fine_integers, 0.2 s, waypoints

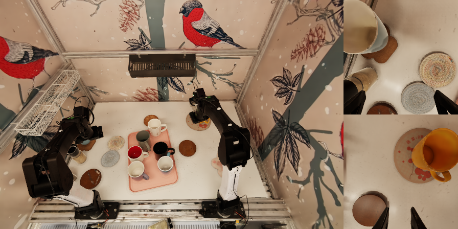R 440 -210 151, 32 4 -95, 33 -94 7, 29. L 331 392 137, 26 21 -94, 39 -91 -9, 92. Camera -127 -65 877, 65 1 -76, -1 -100 -1
44020,-21011,15077,30380,5402,5107,2911,33094,39206,13681,-28959,-5752,-4446,9193

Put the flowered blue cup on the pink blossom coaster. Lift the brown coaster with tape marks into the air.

41935,-18794,15931,30134,6359,5100,2972,30858,37481,13446,-29534,-4254,-3698,9295
